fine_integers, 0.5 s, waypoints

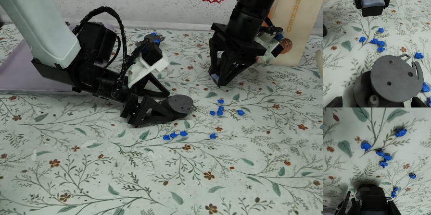R 337 -95 92, -9 26 -96, -94 -35 0, 29. L 321 19 26, 3 -91 -42, -100 -5 4, 76. Camera -141 37 413, 76 -2 -65, -1 -100 3
33736,-9529,9229,-24317,16925,3376,2882,32130,1885,2563,15736,-14552,9686,7574

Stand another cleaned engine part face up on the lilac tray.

33757,-9568,9881,-24274,16806,3286,0,31772,1942,2420,15803,-14507,9551,7638
